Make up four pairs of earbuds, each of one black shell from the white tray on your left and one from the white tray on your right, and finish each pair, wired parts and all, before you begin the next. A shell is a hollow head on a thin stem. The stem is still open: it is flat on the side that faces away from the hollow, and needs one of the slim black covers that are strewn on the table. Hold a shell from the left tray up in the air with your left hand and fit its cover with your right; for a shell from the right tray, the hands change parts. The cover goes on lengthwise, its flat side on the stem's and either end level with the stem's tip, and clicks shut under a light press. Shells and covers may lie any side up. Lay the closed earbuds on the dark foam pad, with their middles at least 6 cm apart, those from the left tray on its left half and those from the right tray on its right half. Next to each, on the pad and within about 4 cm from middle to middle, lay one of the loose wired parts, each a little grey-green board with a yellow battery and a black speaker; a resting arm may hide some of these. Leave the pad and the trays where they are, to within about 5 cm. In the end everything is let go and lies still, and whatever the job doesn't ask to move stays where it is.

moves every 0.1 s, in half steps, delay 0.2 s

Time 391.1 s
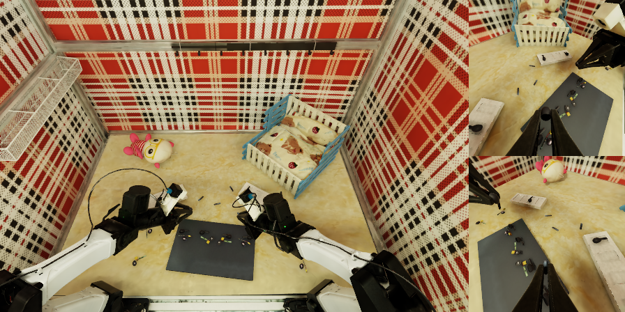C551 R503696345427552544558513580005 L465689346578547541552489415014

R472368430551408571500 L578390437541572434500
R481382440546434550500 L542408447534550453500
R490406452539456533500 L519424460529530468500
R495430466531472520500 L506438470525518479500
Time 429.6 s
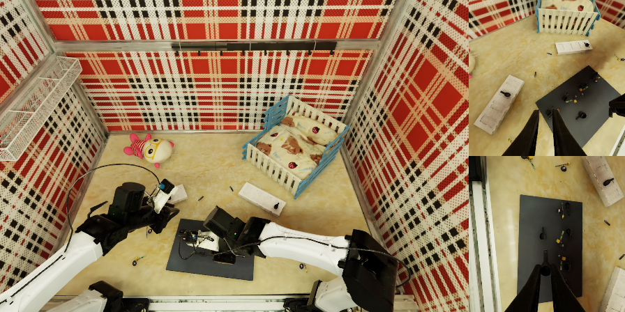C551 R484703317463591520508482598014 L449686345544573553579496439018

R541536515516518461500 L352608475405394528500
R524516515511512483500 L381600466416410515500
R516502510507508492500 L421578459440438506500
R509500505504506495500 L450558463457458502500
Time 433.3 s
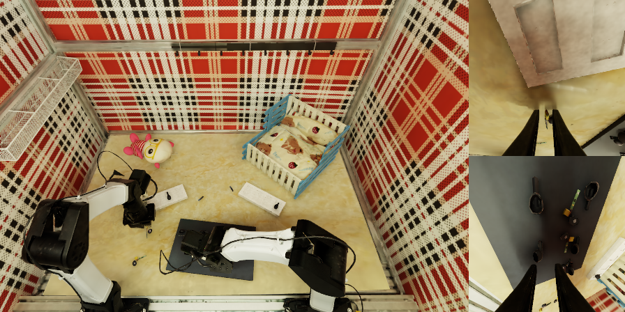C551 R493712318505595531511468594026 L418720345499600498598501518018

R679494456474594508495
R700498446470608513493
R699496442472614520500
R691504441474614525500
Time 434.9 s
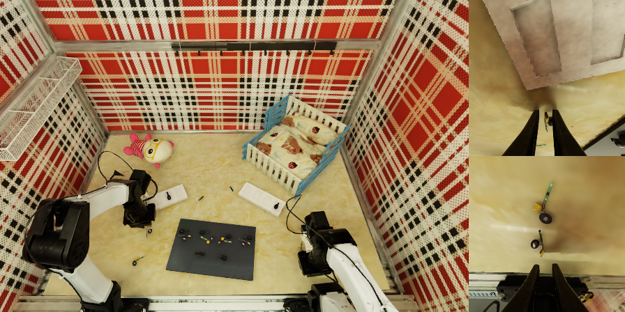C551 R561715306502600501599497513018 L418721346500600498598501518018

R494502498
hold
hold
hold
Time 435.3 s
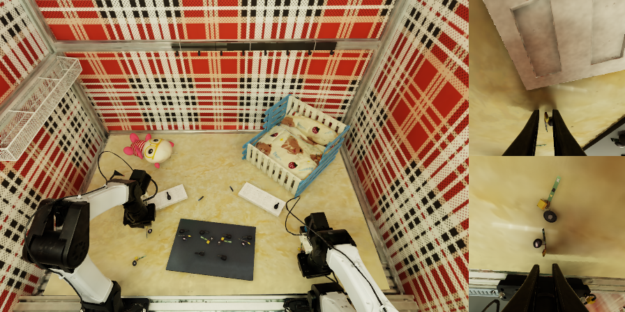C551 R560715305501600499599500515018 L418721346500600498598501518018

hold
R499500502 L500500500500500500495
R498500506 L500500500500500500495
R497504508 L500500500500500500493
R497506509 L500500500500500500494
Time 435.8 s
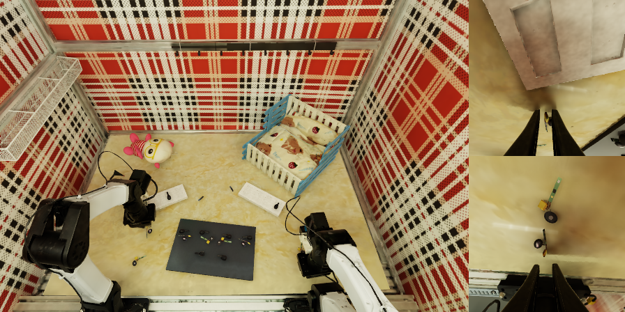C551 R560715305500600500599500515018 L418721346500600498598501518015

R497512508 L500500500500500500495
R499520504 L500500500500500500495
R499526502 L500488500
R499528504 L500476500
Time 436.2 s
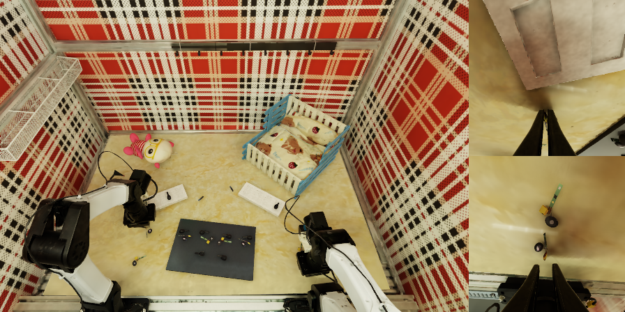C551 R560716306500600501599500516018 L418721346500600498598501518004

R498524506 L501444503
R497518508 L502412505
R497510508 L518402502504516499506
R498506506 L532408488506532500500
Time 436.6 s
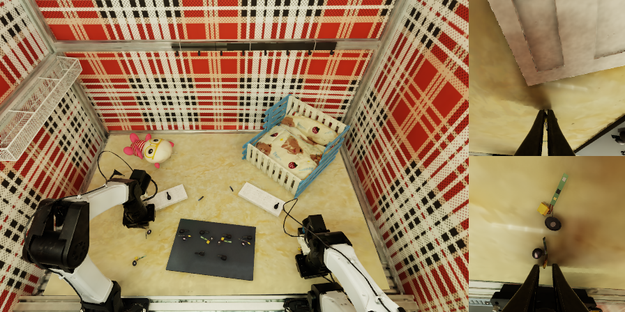C551 R560720306500600500599500516018 L418719345499600496598501518004

R499504504 L564442457500564500500
L587466440497590501500
L610478429500618500500
L621486418500634500500
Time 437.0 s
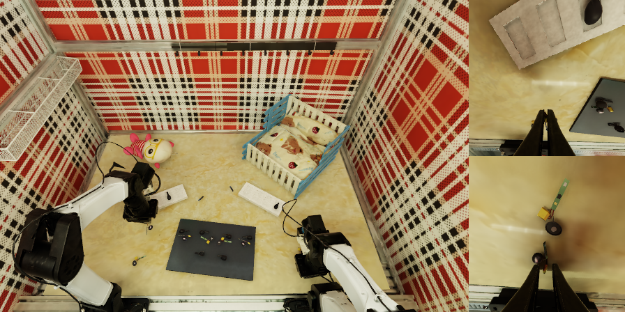C551 R559721307500600501599500516018 L425708343499600499600501498004

L628488416503644499500
L628488421503646499500
L630492423503646497500
L630496428503646497500
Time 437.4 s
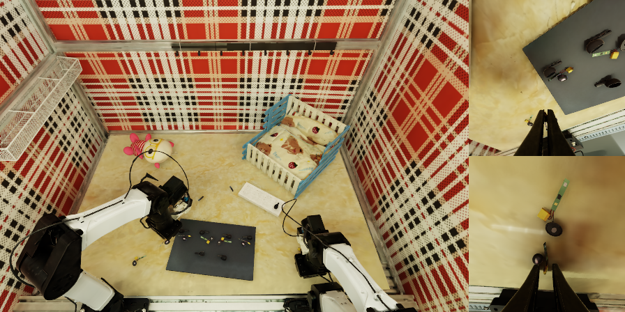C551 R559722307500600501599500515018 L447707330498600498574500433004

L623508442503634497500
L614518454504620495500
L586526473504590495500
L568526488505566493500
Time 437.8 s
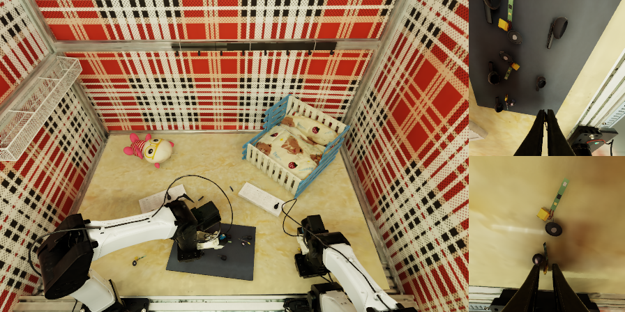C551 R559722307500600501599500515018 L467709316496600497508498400004

L544514503505538491500
L531504509505522491500
L523494513505510491500
L517494511505506493500
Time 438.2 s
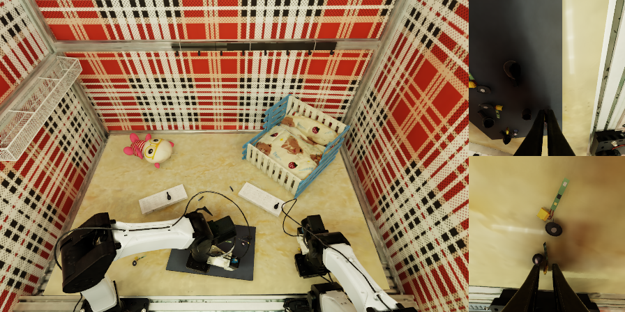C551 R559722307500600501599500515018 L475715312495600498476497403004

L516494510504504495500
L514494509504502495500
L512494508
L512494508
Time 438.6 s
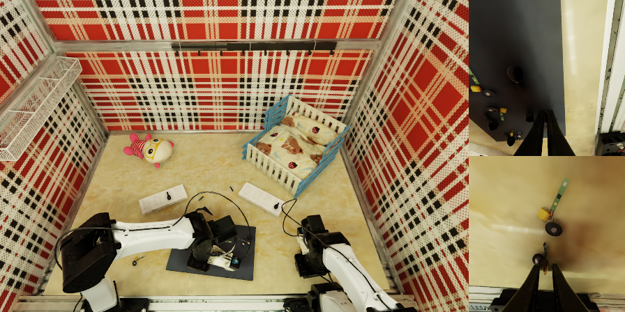C551 R559722307500600501599500515018 L476715312497600499473498404004

L511494506
L509494505
L507494505
L504496501
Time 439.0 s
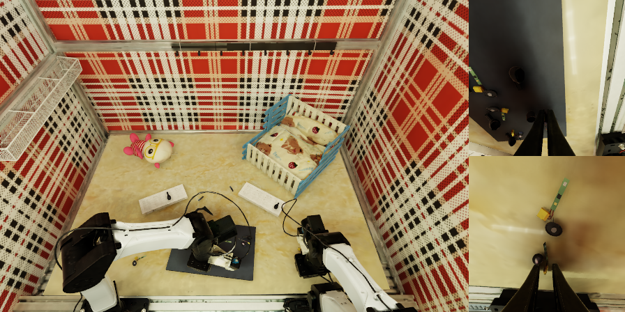C551 R559722307500600501599500515018 L476715313497600499473499404004

hold
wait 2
R500500500500500500495 L500502500
R500500500500500500495 L500508500
R500500500500500500493 L500518500
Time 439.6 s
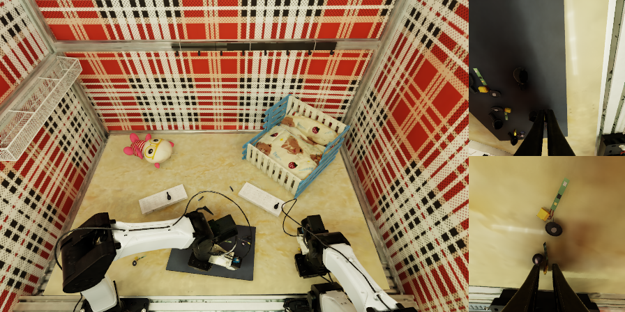C551 R559722307500600501599500515017 L477714313498600500473499404004

R500500500500500500494 L498530499
R500500500500500500495 L494532498
R500500500500500500495 L489532494
R500488500 L489524494
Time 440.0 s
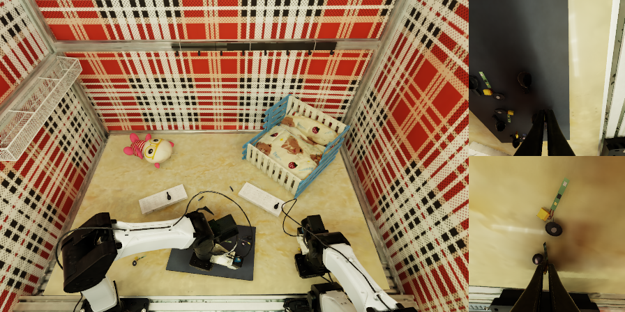C551 R559722307500600501599500515006 L479715314500600501473501404004

R500476500 L489518494
R500442500 L487516493498500506514
R500412500498500499506 L486516493498500506510
R501406504 L484512492498500506505
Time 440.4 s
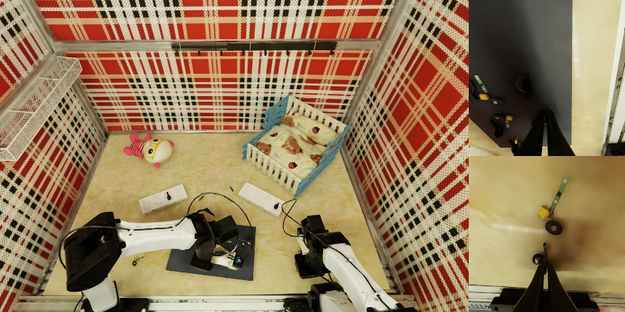C551 R559721306500600500599500515005 L479717314500600501473501404006

R500420494 L486508493498500506500
R502454482494500500500 L487482493
R500474481494500500500 L489456494
R478484490496492501500 L489434502499498504500
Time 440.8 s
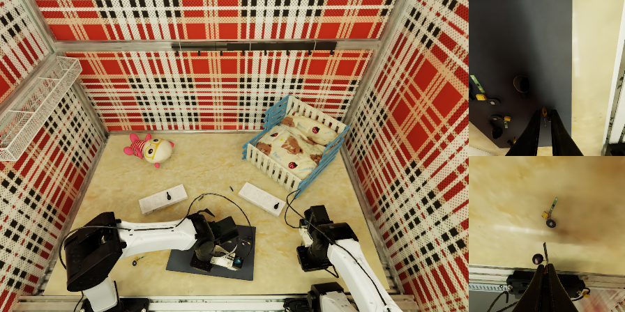C551 R559709308500600502599500515005 L478718314500600501472501404014

R456486499498486499500 L487416512500496500500
R410486508502474501500 L464430540500486500500
R378486514504470501500 L439452563500478500500
R339486521506464502500 L406474602497464503536
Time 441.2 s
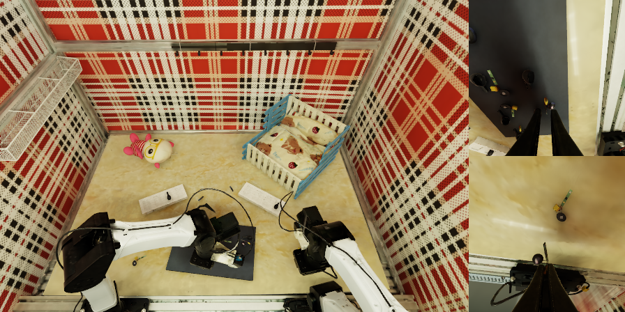C551 R554708305500600499597500525005 L479710315499600501473501404014

R313486529509464505500 L391484627497458501536
R297490533509460510500 L385484644498454499519
R290496533510458512500 L388486651501454498500
R308508531510460514500 L390496652498456499500
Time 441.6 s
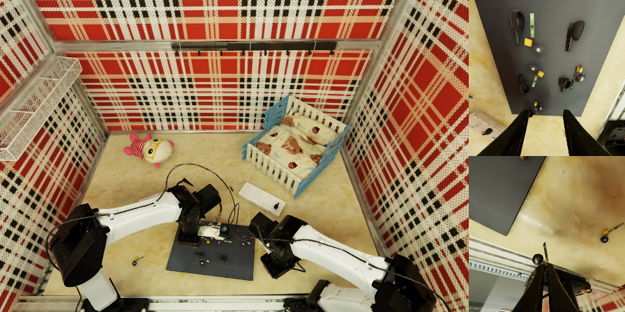C551 R530708304506600495584498554005 L464707333498600501495501400049

R327520527506462513500 L389506649496456501500
R376528521505470510500 L396514635496460501500
R409528516504476508500 L406520621496462501500
R447516513504484508500 L429522585494472500500
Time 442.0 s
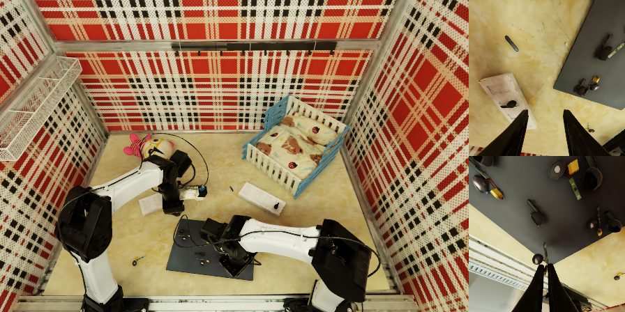C551 R502712307504600498570499572005 L445706360499600502524502403049

R466508511504490508500 L447522560494480500500
R477498511504496508500 L472514524494488500500
R482496508502496505500 L488508504494494498500
R487496508 L495502496
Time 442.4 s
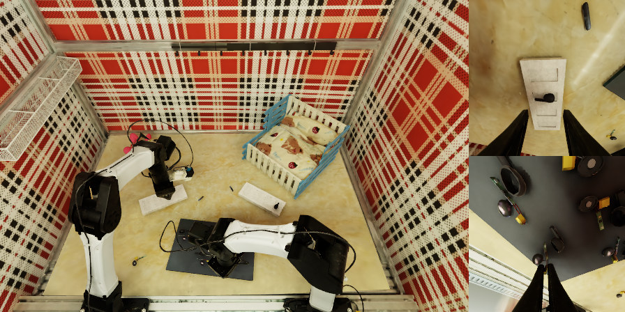C551 R495716308503600498564500577005 L434710376498600502539502408049

R489496507 L495500496
R489496507 L495500496
R489496507 L495500496
R489496507 L495500496
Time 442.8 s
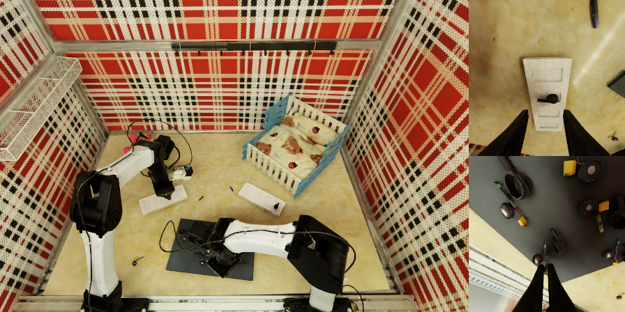C551 R494716308502600499563500577005 L433711377498600501540502408049

R490496505 L497500497
R494496504
R497498503
hold
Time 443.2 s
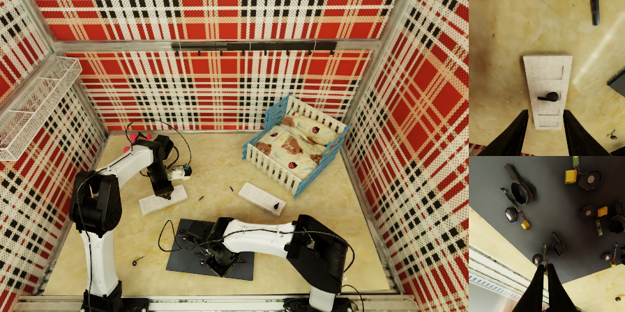C551 R493715309501600499563500578005 L432711377498600500541501409049

hold
hold
hold
R502504501 L504500501
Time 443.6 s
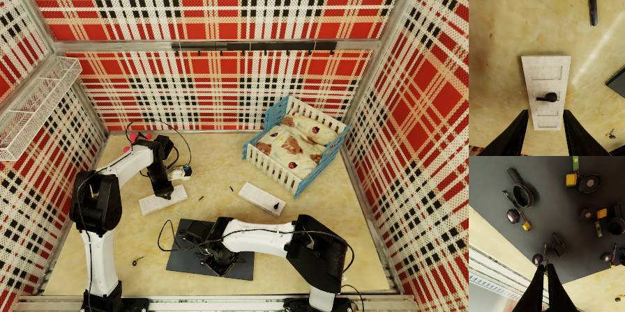C551 R493715309501600499562500578005 L432711376499600499541500409049

R502510501 L506500502
R502520501 L510504501500498500500
R502530501 L513506500
R507530498 L511514500
R511528498 L508520501
R512520496 L508526501
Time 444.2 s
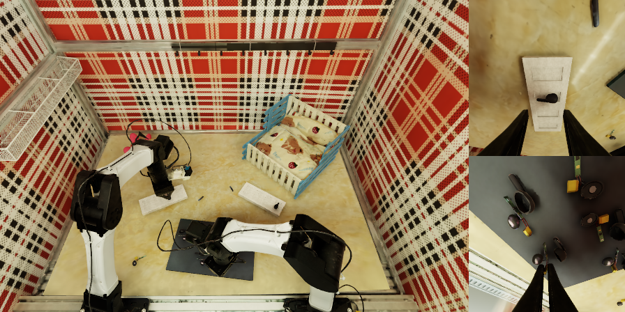C551 R491717310500600500562500578005 L433711377499600499541499409049

R512516496 L506534500
R512514496499502497514 L506536496
R515512495499502496509 L506534494
R515508495 L506524496
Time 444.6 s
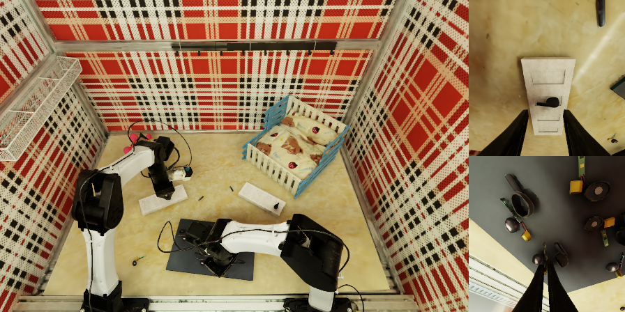C551 R491718310499600500562501578007 L433714377499600499542499409049

R515506495 L505516498
R515480495 L506514496
R512454496 L505514493
R511430504 L505512493
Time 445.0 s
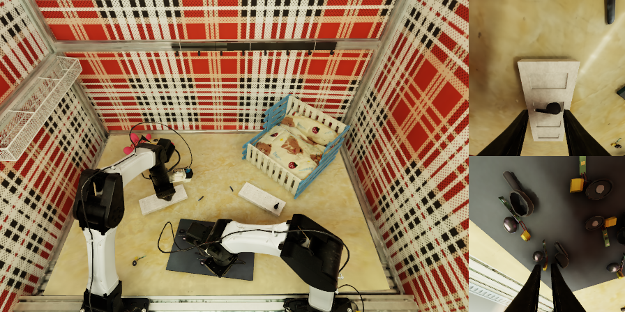C551 R491719310499600500562501578014 L433716377499600499542499409049

R505408517502504501500 L505510493
R510420550503508503500 L505506498
R518444579503512503500 L503504499
R527472626504518501507
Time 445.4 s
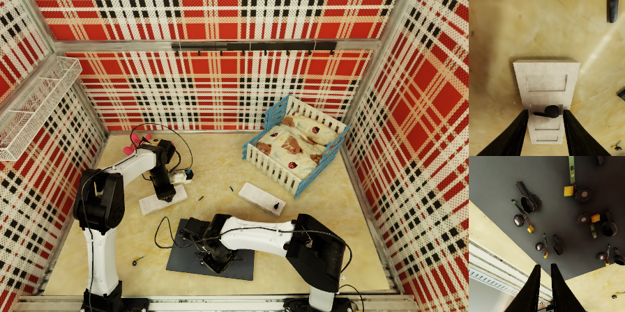C551 R490711311500600500563500578014 L433717377499600498542499409049

R527486656504520501507
R519496679504520501505
R518500687504518501500
R516500686506518502500
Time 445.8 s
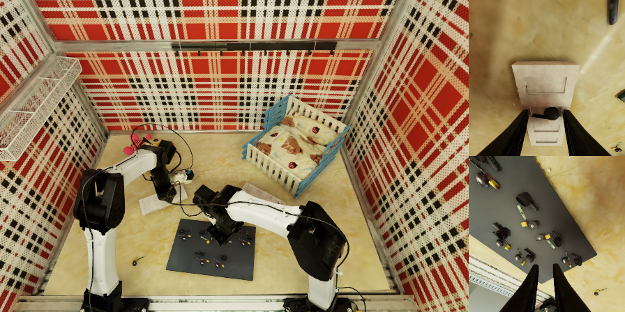C551 R493706333497600502573501568020 L433718376499600499542499409049

R515502684506518502500
R516514663504516501500
R516526644502516501500
R518538598499510497500
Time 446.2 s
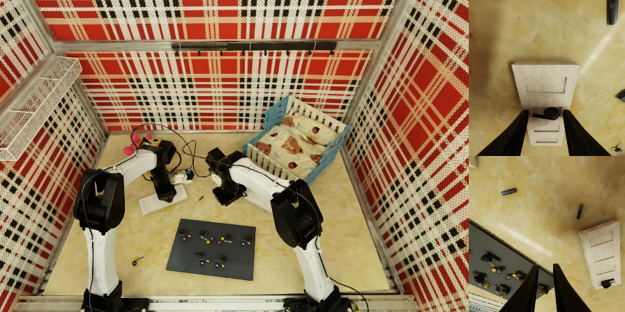C551 R494707367494600508582501557021 L433718376499600499542499409049

R513542564497508497500
R512534526495504496500
R506522508
R503508499
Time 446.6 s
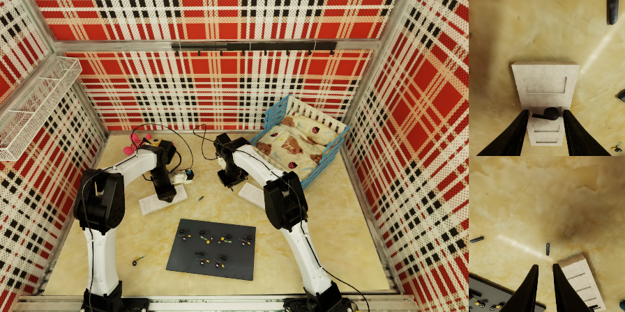C551 R497714386494599510586500551021 L433718376499600499542499409049

hold
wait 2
L500498500499498502495
L500498500501498503495
L500498500502498501492
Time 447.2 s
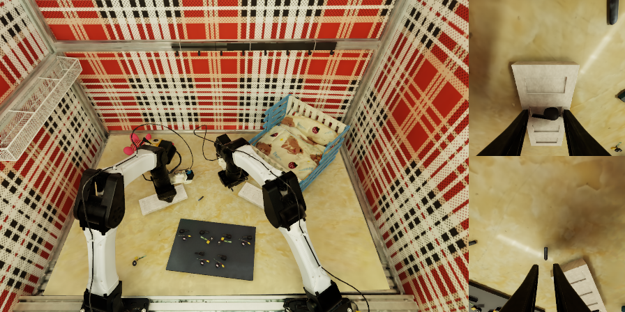C551 R497715386495599509586500550021 L433718376499600499542499409048

L499498502502500501492
L499496502502500501492
L499496502502500501492
L499496502502500501492
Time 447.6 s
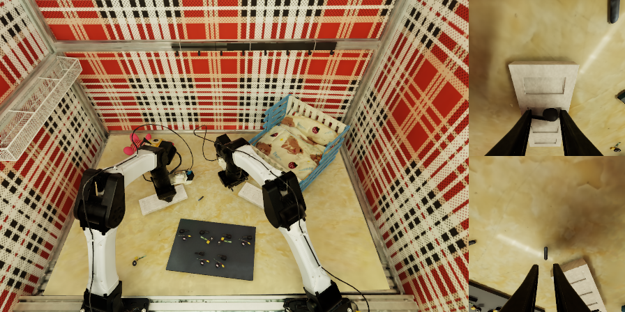C551 R497716386495600508586500550021 L433718376499600498543499410038

L499496502502500501492
L499496502502500501495
L499496502502500501495
L499496502502500501506
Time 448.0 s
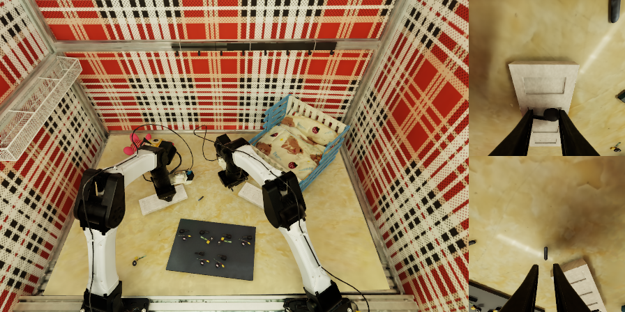C551 R497716386495600508586500550021 L433718376498600498543499410035

L499496502
L499496502
L501496503
L501484503
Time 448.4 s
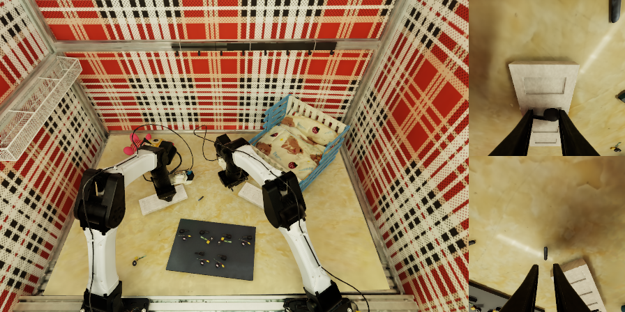C551 R497716386495600508586500550021 L433718376498600498543499410035

L501472503
L499446502
L501420504
L503420491511500483500
L503430474515502469500
L506454436526504439500
L508472424537506414500
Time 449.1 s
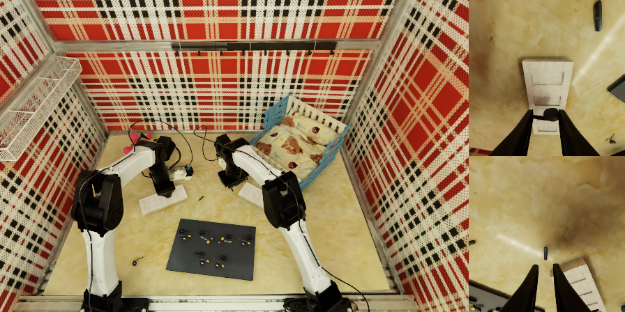C551 R497716386495600508586500550021 L434711376500600501543501410035

L515480416553508387500
L531470426569512367500
L544466450576514370500
L547462464577518379500
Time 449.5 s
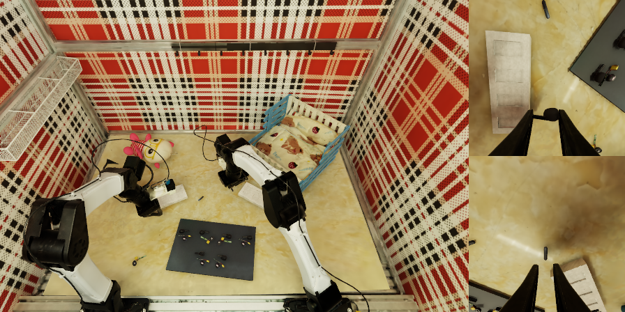C551 R497716386495600508586500550021 L430711355536592511547492412035

L543468488569518408500
L532478501560518432500
L521490514547514457500
L513502517537512475500
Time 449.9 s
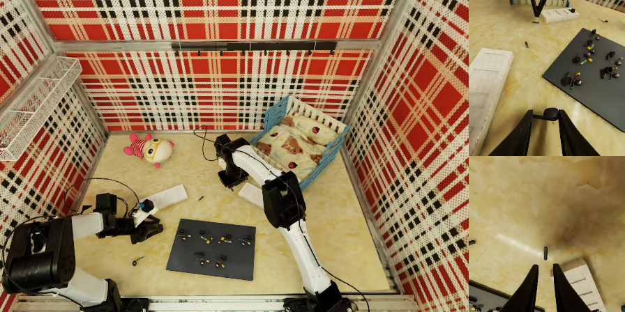C551 R497716386495600508586500550021 L433715343576557530544489411035

L507498517529508485500
L503496516523506489500
L503490510517504489500
L502490505512504490500
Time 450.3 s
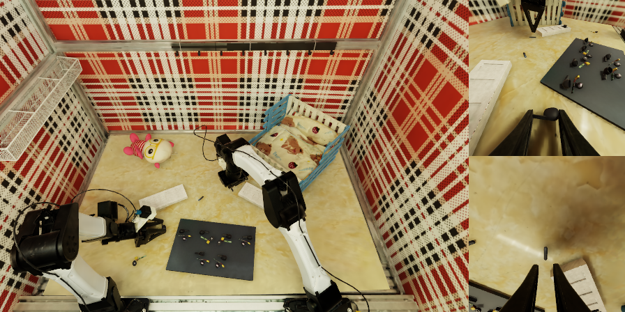C551 R497716386495600508586500550021 L435717345583545534540495409035

L504488501510504491500
L502490501507504492500
L503490499505504491500
L503490499505504491500
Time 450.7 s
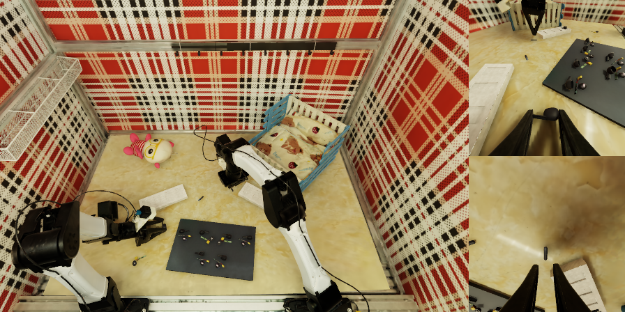C551 R497716386495600508586500550021 L435717346583543535540498408035

L503492499505502493500
L502494501504502495500
L500496500
hold
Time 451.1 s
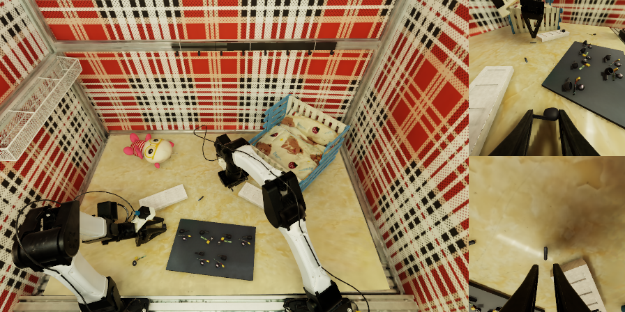C551 R497716386495600508586500550021 L435716345585540535539499408035

hold
hold
hold
L500506500
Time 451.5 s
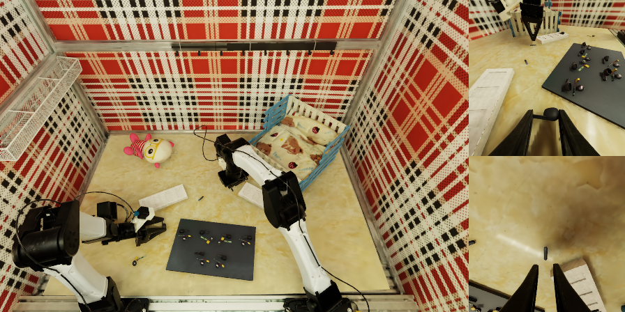C551 R497716386495600508586500550021 L435716345585539535538500407035

L500510500
L500518500
L499524502
L499520502
L499512502
hold
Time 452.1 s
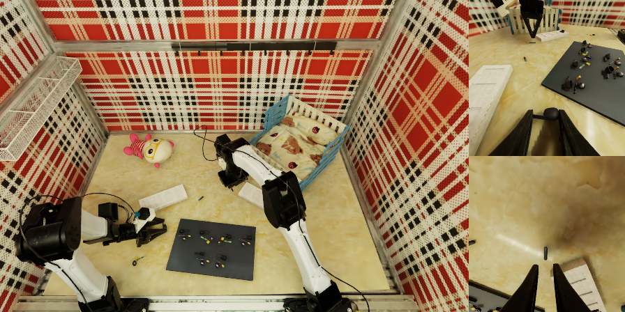C551 R497716386495600508586500550021 L436719345586539534538498407035

hold
L500502500500500500516
L501502498499500502516
L501502498499500502510
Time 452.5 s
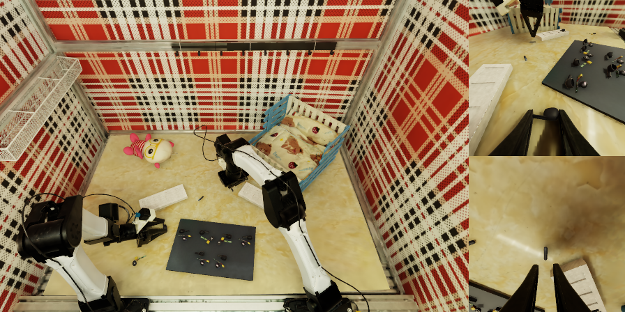C551 R497716386495600508586500550021 L435719346585539535538499407037

hold
hold
hold
L500500500
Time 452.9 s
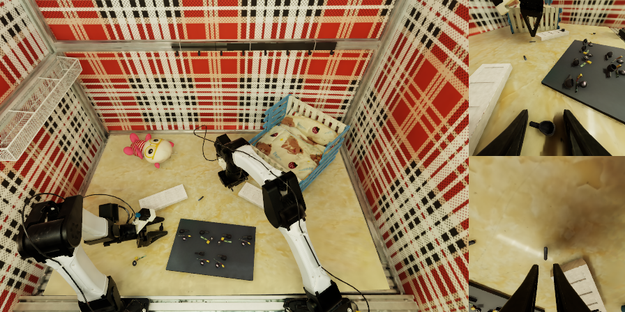C551 R497716386495600508586500550021 L436719345585539535538499407050

L500498500
L500482500
L500464500
L497452501496486511500
L497450501489474519500
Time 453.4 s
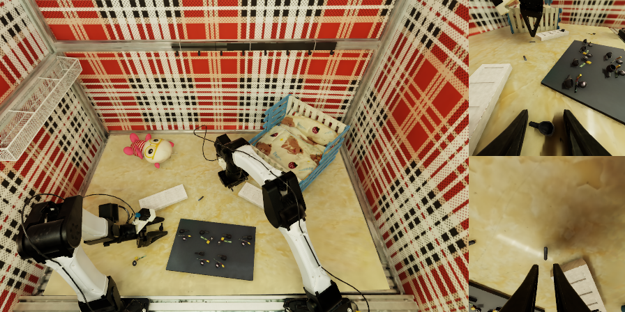C551 R497716386495600508586500550021 L436718345585539535538499407050

L496470499473450535495
L492492499458428547495
L482512502437402556492
L466524505421380561492
